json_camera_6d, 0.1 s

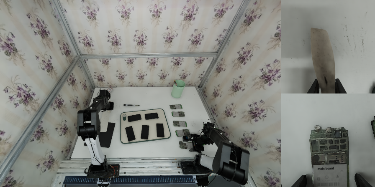R 362 380 839, -36 58 73, 13 -74 66, 67. L -275 129 1015, 0 32 95, 100 -2 1, 21. Camera 899, -1 -67 -75
{"right": {"position": [0.362, 0.380, 0.839], "rotation": [-0.924, -0.332, -0.193, 0.128, -0.740, 0.660], "gripper": 0.067}, "left": {"position": [-0.275, 0.129, 1.015], "rotation": [-0.026, -0.947, 0.319, 1.000, -0.023, 0.012], "gripper": 0.021}}

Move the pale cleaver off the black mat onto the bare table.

{"right": {"position": [0.363, 0.380, 0.839], "rotation": [-0.924, -0.331, -0.193, 0.128, -0.740, 0.660], "gripper": 0.067}, "left": {"position": [-0.262, 0.099, 1.029], "rotation": [-0.025, -0.949, 0.313, 1.000, -0.023, 0.011], "gripper": 0.000}}
